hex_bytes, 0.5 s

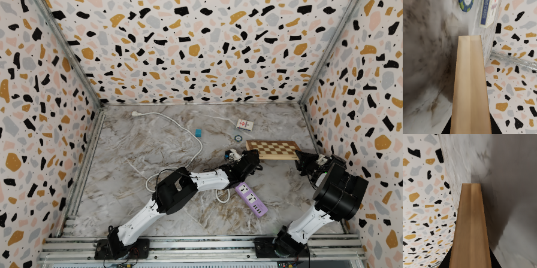R 434 904 502, -28 42 86, -4 89 -45, 29. L 239 897 503, 52 40 75, 4 -89 45, 29. Camera 964, -1 82 57, 100 1 0

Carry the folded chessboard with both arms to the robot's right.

80581480E80E7F07FBFFF8057EC80C7FC7EC7FAFFF
